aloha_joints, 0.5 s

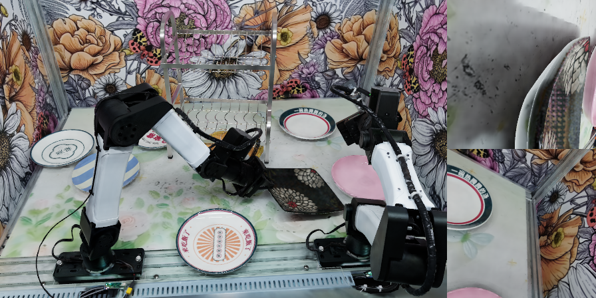R joints -12 29 28 -18 0 -35, 257 -364 232, 92 -21 -33, 0 -84 54, 93. L joints -61 110 51 20 8 -80, 214 -121 46, 26 -73 -63, 14 -61 78, 9. Camera -556 42 763, 79 -4 -61, -6 -100 -1
[-1.060, 1.923, 0.898, 0.343, 0.141, -1.394, 0.09, -0.215, 0.511, 0.488, -0.307, 0.008, -0.615, 1.00]

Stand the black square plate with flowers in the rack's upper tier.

[-1.061, 1.882, 0.906, 0.388, 0.137, -1.407, 0.00, -0.215, 0.511, 0.488, -0.307, 0.008, -0.615, 1.00]
